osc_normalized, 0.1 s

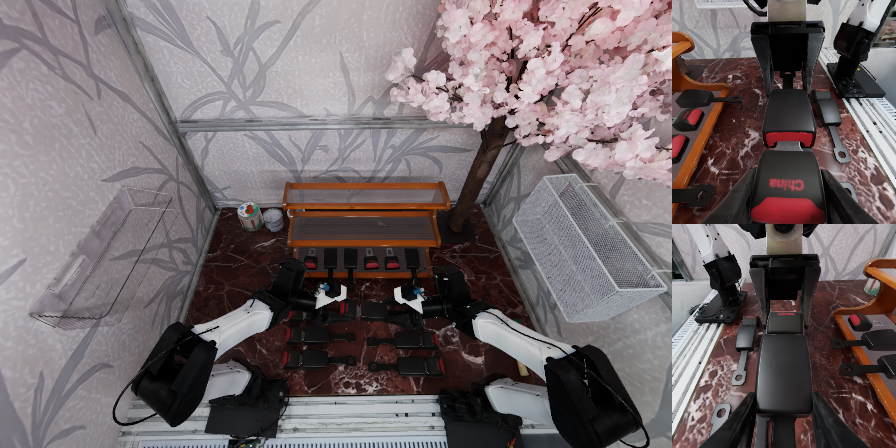R 194 -63 145, -1 94 -35, 100 1 0, 46. L 195 52 143, 2 -93 -37, -100 -2 -1, 50. Camera -125 51 905, 63 5 -77, 6 -100 -1

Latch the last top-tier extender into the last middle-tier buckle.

[0.000, 0.000, 0.000, 0.000, 0.000, 0.000, 0.89, 0.000, 0.000, 0.000, 0.000, 0.000, 0.000, 0.82]
